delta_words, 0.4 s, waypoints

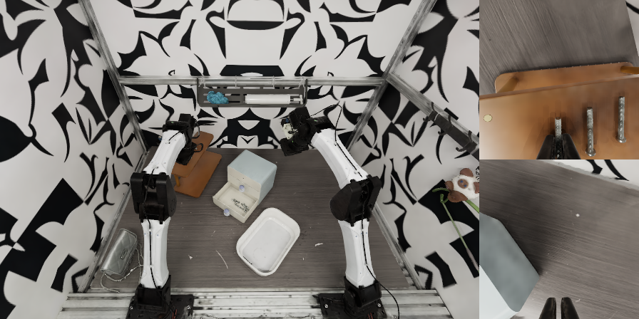R 212 607 638, -15 88 45, 95 0 31, 3. L -228 658 630, -20 92 33, 38 -24 90, 4. Camera 820, 2 72 69, 100 -2 0

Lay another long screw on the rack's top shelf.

R right 0 close 1 L up 2 near 1 tipaway 0 close 4
